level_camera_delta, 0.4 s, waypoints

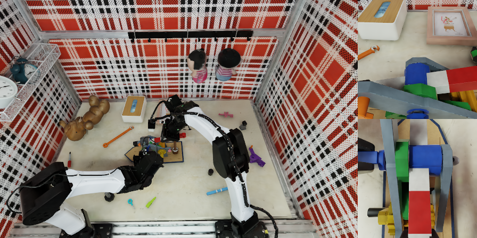R -78 742 497, -55 84 -3, -7 -1 100, 16. L -145 747 442, -7 39 92, 100 3 6, 10. Camera 879, 0 77 64, 100 1 0

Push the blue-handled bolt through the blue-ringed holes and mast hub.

R504501500500500498484 L500500503500500500490
